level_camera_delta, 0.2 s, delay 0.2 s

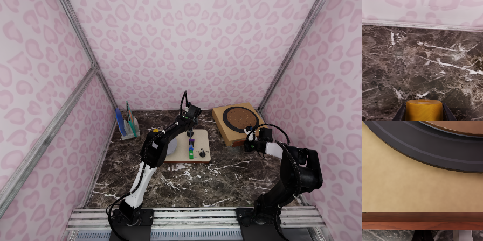R 405 846 512, -16 79 59, 97 3 22, 0. L 52 787 673, 7 70 71, 99 -11 1, 36. Camera 888, -1 76 65, 100 1 0

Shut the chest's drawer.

R499491516506500499500 L500500500500500500489
